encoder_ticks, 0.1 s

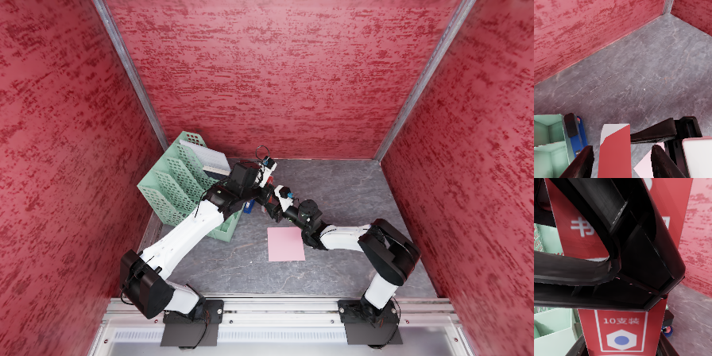R joints 43 101 45 55 -9 1, 351 48 201, 62 78 -2, 78 -62 0, 44. L joints -34 83 78 -30 3 3, 352 50 283, 65 -51 -57, -63 -78 -2, 45. Camera -120 64 894, 64 -1 -77, 0 -100 1
2532,3195,2556,2677,1944,2056,44,1657,2987,2937,1708,2084,2085,45

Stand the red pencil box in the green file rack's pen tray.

2532,3195,2556,2677,1944,2056,0,1657,2988,2937,1712,2080,2087,0
